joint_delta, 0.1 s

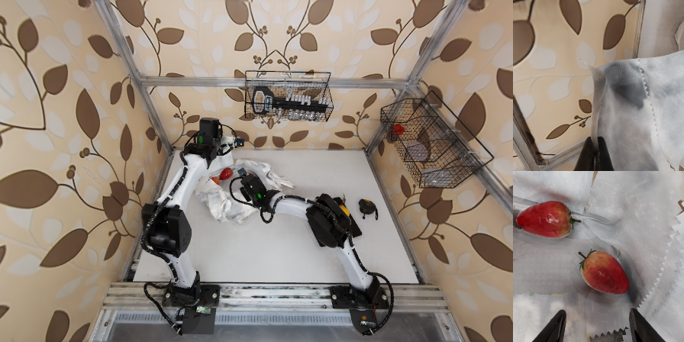R joints 49 134 96 0 27 -2, 455 104 67, 80 24 -55, 45 -84 30, 54. L joints -11 103 100 -29 -12 86, 527 239 292, 85 5 -52, -52 2 -85, 2. Camera -122 69 890, 62 0 -78, 1 -100 0

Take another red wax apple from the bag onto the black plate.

R488519520503487470525 L500500504499499504498
